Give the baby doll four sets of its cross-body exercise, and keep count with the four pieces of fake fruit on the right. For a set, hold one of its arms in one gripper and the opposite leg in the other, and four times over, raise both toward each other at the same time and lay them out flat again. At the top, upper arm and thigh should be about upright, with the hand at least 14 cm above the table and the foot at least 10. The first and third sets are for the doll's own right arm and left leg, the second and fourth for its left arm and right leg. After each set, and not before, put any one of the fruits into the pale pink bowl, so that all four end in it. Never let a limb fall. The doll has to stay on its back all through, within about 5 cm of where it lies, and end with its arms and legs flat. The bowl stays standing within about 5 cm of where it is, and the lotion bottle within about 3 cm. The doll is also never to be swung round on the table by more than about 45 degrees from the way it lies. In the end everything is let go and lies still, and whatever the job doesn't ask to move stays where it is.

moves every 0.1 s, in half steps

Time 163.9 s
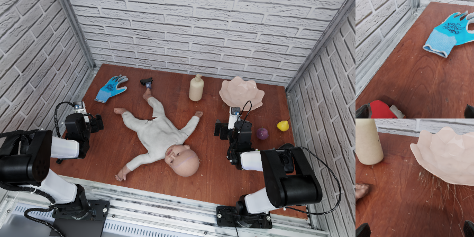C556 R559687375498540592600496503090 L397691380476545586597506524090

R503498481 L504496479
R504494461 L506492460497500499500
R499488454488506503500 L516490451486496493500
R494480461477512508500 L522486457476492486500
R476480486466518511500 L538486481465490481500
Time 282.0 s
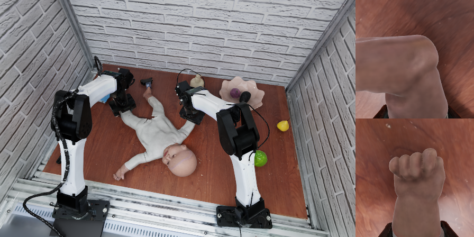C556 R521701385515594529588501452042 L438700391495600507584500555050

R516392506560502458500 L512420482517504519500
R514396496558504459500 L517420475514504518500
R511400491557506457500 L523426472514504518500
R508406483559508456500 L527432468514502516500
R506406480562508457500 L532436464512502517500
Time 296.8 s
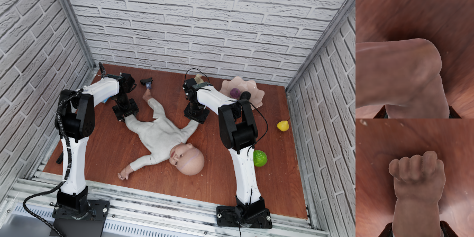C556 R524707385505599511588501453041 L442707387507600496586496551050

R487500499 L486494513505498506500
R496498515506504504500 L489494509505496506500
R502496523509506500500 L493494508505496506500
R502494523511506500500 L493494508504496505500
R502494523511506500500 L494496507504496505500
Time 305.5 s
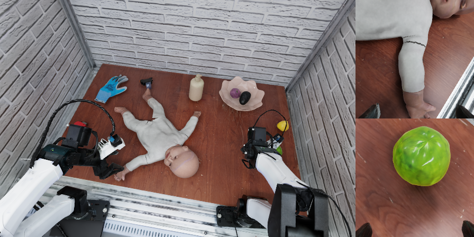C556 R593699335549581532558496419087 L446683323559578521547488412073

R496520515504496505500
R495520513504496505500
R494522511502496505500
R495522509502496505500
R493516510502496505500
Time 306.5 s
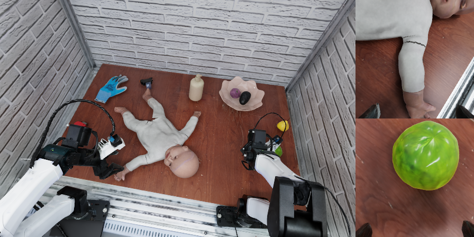C556 R593702336549581534559498419087 L446683323559578521547488412073

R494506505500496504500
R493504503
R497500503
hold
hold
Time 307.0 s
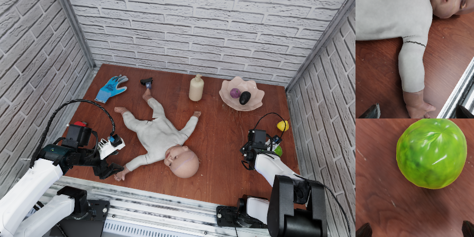C556 R593703337547582534560499420087 L446683323559578521547488412073

hold
hold
R526498508
R549498517
R545496517
R543488531
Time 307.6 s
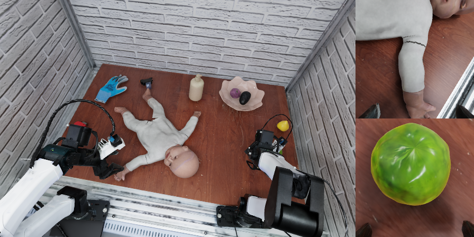C556 R599705336547583530558497418087 L446683323559578521547488412073

R539482544506494499500
R545482546506496499500
R533484535506496499500
R525486532506496499500
R524486529505496498500
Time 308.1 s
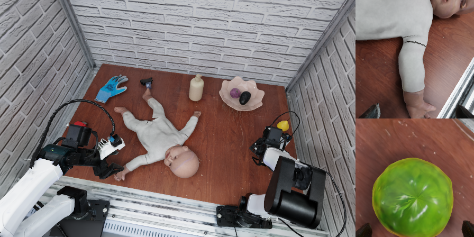C556 R604705340546583532559498419087 L446683323559578521547488412073

R526488530505498498500
R525486531505498498500
R524486529505498498500
R523486527506498499500
R523486527506500499500
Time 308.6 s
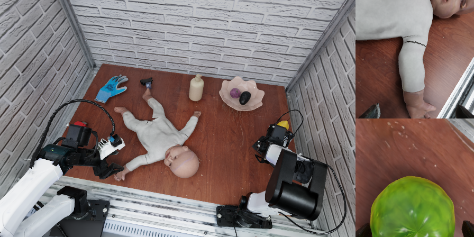C556 R608705342546583532559498420087 L446683323559578521547488412073

R520486524
R514486522
R510488517
R509488516
R508488514
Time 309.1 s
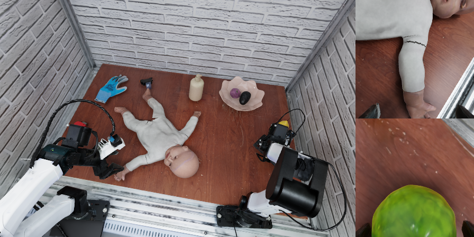C556 R609704344546583533560499420087 L446683323559578521547488412073

R508490512
R503494507
R502498504
hold
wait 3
R500500500500500500494
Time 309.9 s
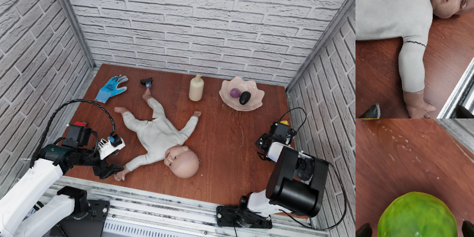C556 R610703345546582534560500420086 L446683323559578521547488412073

R500500500500500500494
R500500500500500500488
R500500500500500500488
R500500500500500500488
R500500500500500500488
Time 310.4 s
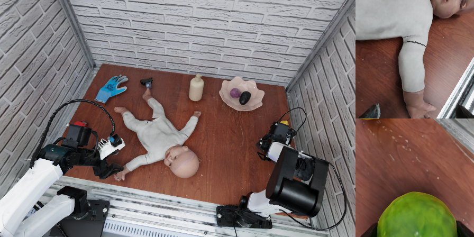C556 R610703345546582534560500420070 L446683323559578521547488412073

R500500500500500500488
R500500500500500500488
R500500500500500500488
R500498500500500500494
R500500500500500500494
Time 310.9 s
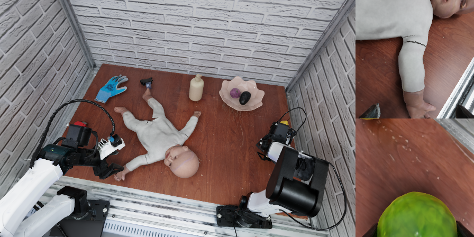C556 R610703345546582534560500420067 L446683323559578521547488412073

R500500500500500500494
R500500500500500500504
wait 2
R495480489
R491460480
R490436487
R490420498
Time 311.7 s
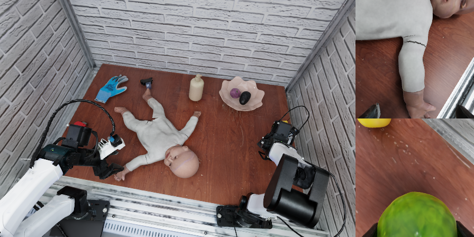C556 R610697345547581536560501420067 L446683323559578521547488412073

R485428520
R475442528492500501500
R466460537490500502500
R463472539488504503500
R464480538487506501500
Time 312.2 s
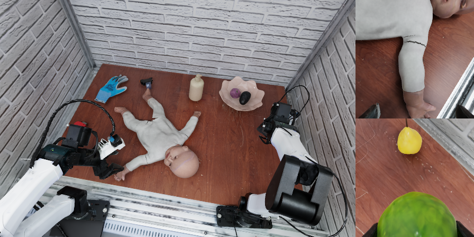C556 R606684357545580539563502422067 L446683323559578521547488412073

R465478540489508500500
R468478541491508500500
R468478541493510499500
R467482543493510499500
R467486543492508497500
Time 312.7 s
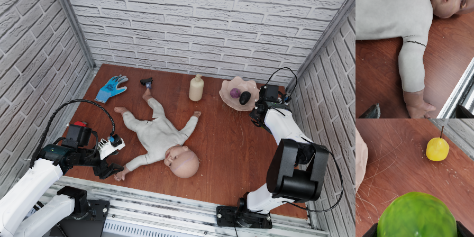C556 R599678369544581538563503422067 L446683323559578521547488412073

R468488545492508497500
R468492545492508497500
R467494548494508496500
R467498548493508494500
R467502548491508495500
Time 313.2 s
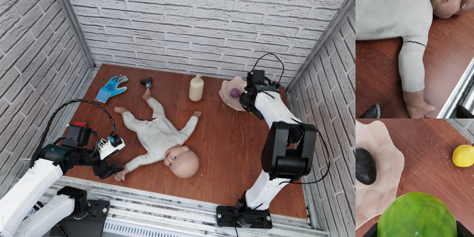C556 R590675385544581538563503422067 L446683323559578521547488412073

R469504549491508495500
R469510549491508495500
R468514545493506494500
R468518545493506494500
R468520545491506495500
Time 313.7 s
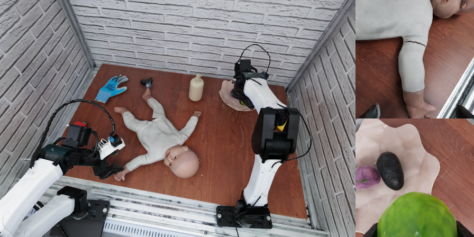C556 R583677400544582538562503422067 L446683323559578521547488412073

R468524547493506494500
R468528547493506494500
R470540542490506493500
R472546541490506493500
R484538518490506493500
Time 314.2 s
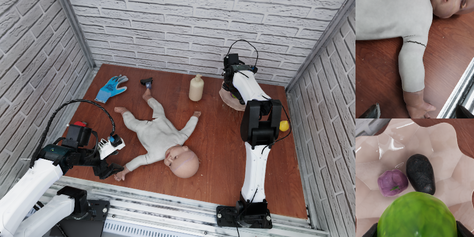C556 R576682414543582538562503422067 L446683323559578521547488412073

R493546499490504493500
R501548488492504493500
R503550492494504492500
R502558490494504492500
R501556488495504494500
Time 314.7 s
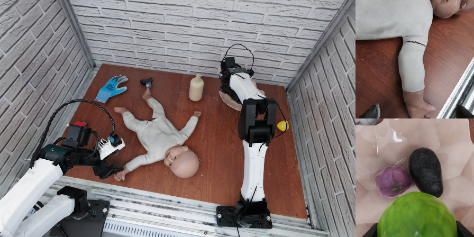C556 R575689414544582536562502421067 L446683323559578521547488412073

R502550486495504494500
R501540488495504494500
R501536488497504493500
R501538487495504494500
R502540484495504494500
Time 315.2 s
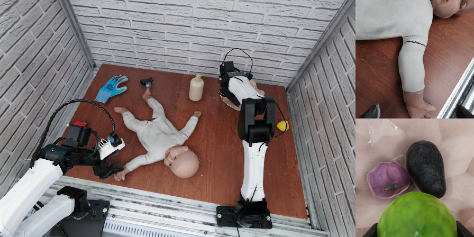C556 R576694414544582536561502421067 L446683323559578521547488412073

R500536485495504494500
R500532485495504494500
R500526485495502494500
R500522485495502494500
R500522485492502493500
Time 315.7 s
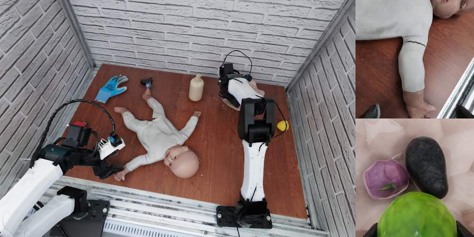C556 R576696414544582537561503421067 L446683323559578521547488412073

R500518485493502494500
R501516487493502494500
R501516487493502494500
R501514487493502494500
R501512488494502496500
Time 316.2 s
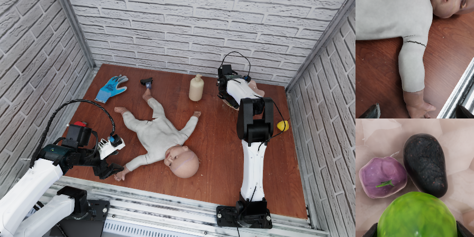C556 R575697413546581535561500421067 L446683323559578521547488412073

R502508490
R504502494
R502502495
R500502496
R500502496
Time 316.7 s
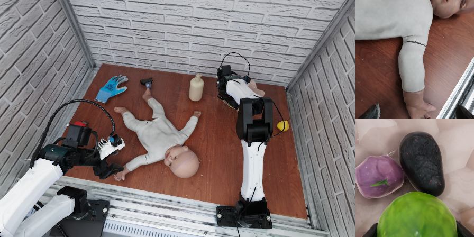C556 R576697413547581534560498420067 L446683323559578521547488412073

hold
hold
hold
hold
hold
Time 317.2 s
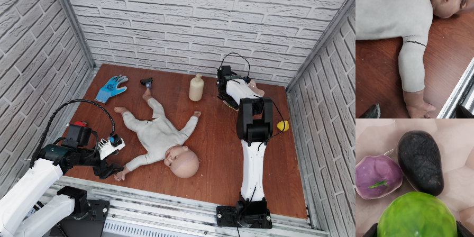C556 R576698412547581534560498420067 L446683323559578521547488412073

R500500500501500502516
R500500500501500502516
R501498502501500502510
R498494505
R497494508
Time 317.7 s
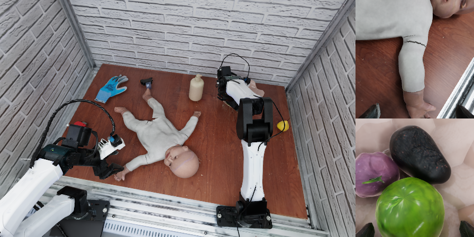C556 R576699411547582532560497420082 L446683323559578521547488412073

R497492508
R491472495
R486450484
R483426481
R477400482505498502500
R463390490508488503500
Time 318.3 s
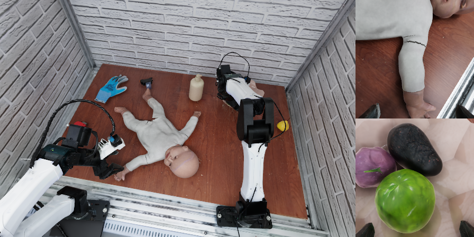C556 R574694409547583531561495421082 L446683323559578521547488412073

R452388502509478505500
R435406503507468506500
R423424504505462506500
R413444502503458507500
R410456501504456509500
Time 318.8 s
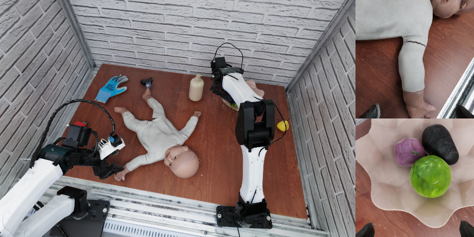C556 R561683409537584540574499433082 L446683323559578521547488412073

R412464500504456509500
R414468499504454509500
R412470504507454510500
R410470505509454509500
R408470506509454511500
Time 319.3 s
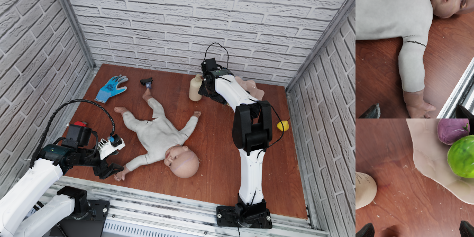C556 R545684407521587544589502454082 L446683323559578521547488412073

R407468507511454510500
R407466507512454512500
R408466506512454512500
R408464506510454513500
R407464507510454513500
